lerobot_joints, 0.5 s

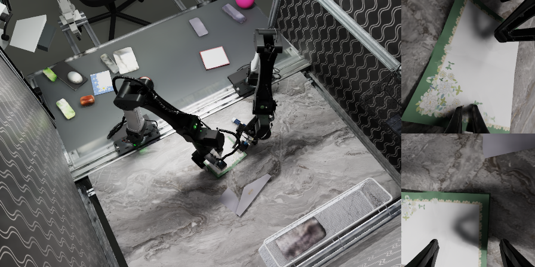R joints 43 92 50 -26 5 30, 264 -80 38, 34 20 -92, 22 -97 -13, 74. L joints -31 98 41 -6 33 15, 244 52 12, 4 -65 -76, -82 -45 34, 12. Camera 729 -393 1390, -40 22 -89, 49 87 0
{"right_j1.pos": 43.3, "right_j2.pos": 92.3, "right_j3.pos": 50.5, "right_j4.pos": -25.7, "right_j5.pos": 4.9, "right_j6.pos": 30.4, "right_grip.pos": 80, "left_j1.pos": -31.4, "left_j2.pos": 98.3, "left_j3.pos": 41.1, "left_j4.pos": -5.9, "left_j5.pos": 32.9, "left_j6.pos": 15.3, "left_grip.pos": 13}

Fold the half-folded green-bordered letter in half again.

{"right_j1.pos": 43.5, "right_j2.pos": 95.7, "right_j3.pos": 46.2, "right_j4.pos": -18.0, "right_j5.pos": 5.5, "right_j6.pos": 30.4, "right_grip.pos": 80, "left_j1.pos": -31.6, "left_j2.pos": 99.3, "left_j3.pos": 40.7, "left_j4.pos": -7.0, "left_j5.pos": 30.8, "left_j6.pos": 15.0, "left_grip.pos": 12}
